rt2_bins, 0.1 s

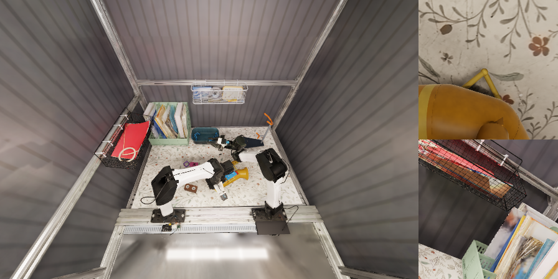R 380 49 264, 11 97 19, 84 -20 51, 22. L 150 18 102, 0 -3 -100, -42 91 -2, 14. Camera -125 54 897, 63 0 -77, -1 -100 -1

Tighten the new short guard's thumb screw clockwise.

0 128 128 128 128 128 128 193 128 128 130 127 128 131 255
